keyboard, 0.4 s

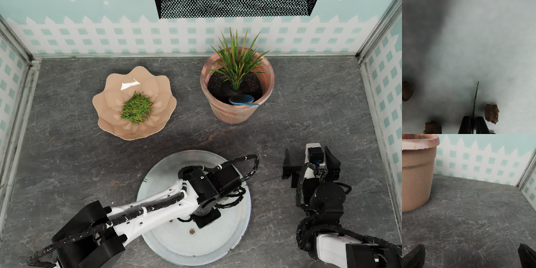R 276 808 302, 4 22 98, 98 -17 0, 94. L -9 899 163, 0 100 0, 51 0 -86, 4. Camera 916, -1 91 40, 100 1 0

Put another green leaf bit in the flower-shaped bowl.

L> r37 w1 k1 x4
